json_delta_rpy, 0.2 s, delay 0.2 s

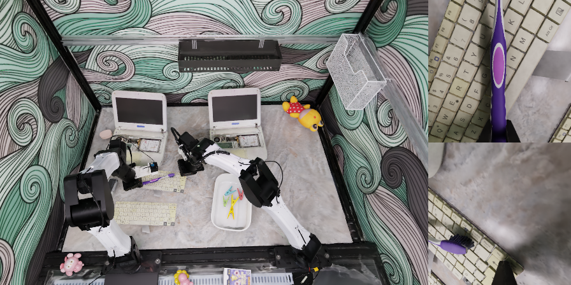R 345 135 16, -2 42 -91, 34 -85 -40, 0. L 298 317 28, 2 -22 -97, -95 -32 5, 13. Camera -111 33 987, 53 -3 -84, -3 -100 1

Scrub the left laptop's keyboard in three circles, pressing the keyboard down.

{"right": {"position": {"x": 0.2, "y": 0.9, "z": 2.7}, "rotation": {"roll": 0.5, "pitch": -0.1, "yaw": 0.0}}, "left": {"position": {"x": -2.3, "y": -1.1, "z": 4.9}, "rotation": {"roll": 0.4, "pitch": -0.8, "yaw": -0.3}, "grip": 0.12}}
